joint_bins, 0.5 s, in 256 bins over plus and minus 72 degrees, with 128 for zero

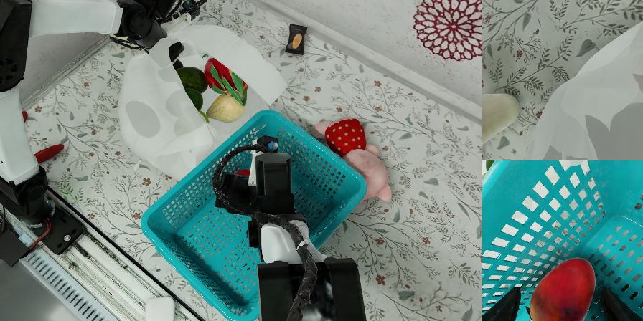R joints 42 104 47 10 -18 18, 287 16 38, 29 66 -69, 59 -69 -42, 81. L joints 3 109 72 -26 -10 15, 446 351 66, 46 19 -87, -12 -96 -27, 3. Camera 7 -204 795, 38 30 -88, 62 -79 0

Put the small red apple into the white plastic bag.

128 128 128 128 128 128 109 128 128 128 128 128 128 0
